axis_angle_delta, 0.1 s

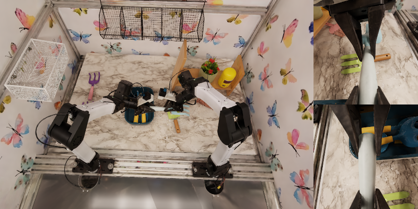R 278 -59 131, -17 65 -74, 98 1 -21, 19. L 277 17 130, 1 -91 -42, -100 -1 1, 26. Camera -126 -6 914, 48 0 -88, 3 -100 2

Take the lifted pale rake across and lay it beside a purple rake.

right position: 0.0 0.0 0.0; gripper: 4.6
left position: -0.1 0.1 -0.1; rotation: 0.74 0.62 -0.26 0.3; gripper: 1.8
